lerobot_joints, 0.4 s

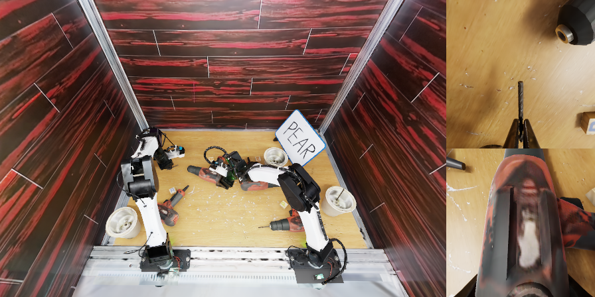R joints 40 125 83 -11 -18 -23, 366 83 28, 22 60 -77, 94 -34 1, 68. L joints 10 124 101 -63 10 70, 424 355 55, 6 -14 -99, -87 -50 2, 4. Camera -134 62 897, 63 0 -78, 0 -100 -1
{"right_j1.pos": 40.4, "right_j2.pos": 124.6, "right_j3.pos": 82.7, "right_j4.pos": -10.7, "right_j5.pos": -17.6, "right_j6.pos": -22.8, "right_grip.pos": 73, "left_j1.pos": 10.0, "left_j2.pos": 124.3, "left_j3.pos": 100.6, "left_j4.pos": -63.4, "left_j5.pos": 9.8, "left_j6.pos": 70.1, "left_grip.pos": 4}

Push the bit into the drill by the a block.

{"right_j1.pos": 40.4, "right_j2.pos": 124.6, "right_j3.pos": 82.7, "right_j4.pos": -10.7, "right_j5.pos": -17.7, "right_j6.pos": -22.7, "right_grip.pos": 29, "left_j1.pos": 10.1, "left_j2.pos": 123.3, "left_j3.pos": 100.4, "left_j4.pos": -62.9, "left_j5.pos": 10.6, "left_j6.pos": 70.1, "left_grip.pos": 0}
